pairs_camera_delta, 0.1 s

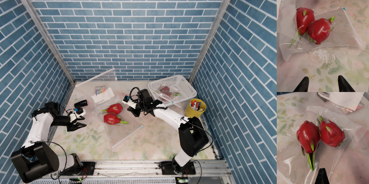R -65 119 846, -72 22 65, 31 -74 60, 0. L -345 190 784, 63 24 74, 43 68 -59, 50. Camera 889, 0 -64 -77

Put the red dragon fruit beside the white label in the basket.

R: position x=-7 y=+22 z=+14 rotation rx=-0.9 ry=+0.1 rz=-3.5 grip=+42 | L: position x=+0 y=+0 z=+0 rotation rx=-0.1 ry=+0.0 rz=+0.0 grip=-1
